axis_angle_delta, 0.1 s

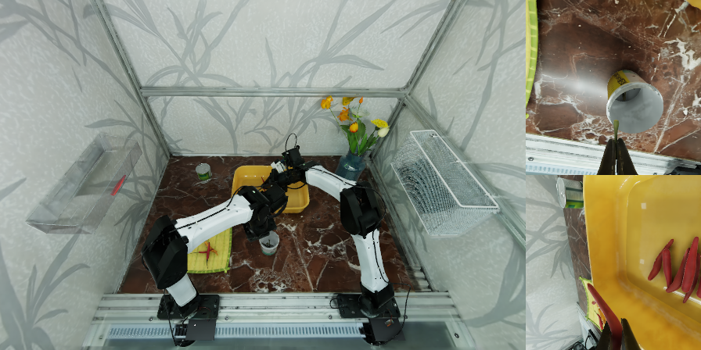R 435 48 124, 9 79 -61, -1 -61 -79, 7. L 203 61 142, 6 -7 -100, 35 -93 9, 2. Camera -128 59 868, 64 -1 -76, 0 -100 0

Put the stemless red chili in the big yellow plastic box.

right position: 0.8 -2.4 -3.5; rotation: -0.97 -0.18 0.17 7.2; gripper: 0.4
left position: 0.1 -2.1 -2.1; rotation: 0.38 0.29 -0.88 5.7; gripper: 0.0
